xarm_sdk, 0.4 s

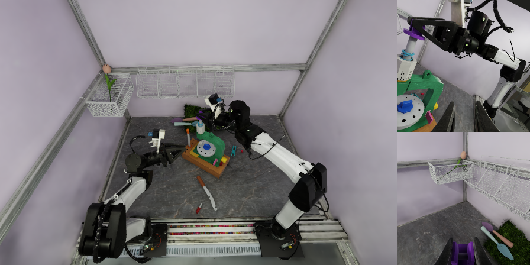R 409 43 378, 54 83 -13, 84 -54 -1, 22. L 262 123 322, 23 -95 18, -87 -12 49, 23. Camera -113 59 888, 63 -1 -78, -2 -100 0
right.set_servo_cartesian([408.8, 42.6, 377.7, -175.3, -82.4, 52.5])
right.set_gripper_position(205)
left.set_servo_cartesian([262.4, 122.6, 321.9, 69.4, -58.7, 31.6])
left.set_gripper_position(214)

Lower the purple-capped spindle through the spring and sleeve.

right.set_servo_cartesian([406.6, 41.6, 371.9, -174.6, -83.5, 51.7])
right.set_gripper_position(185)
left.set_servo_cartesian([262.2, 122.5, 322.2, 69.5, -58.7, 31.5])
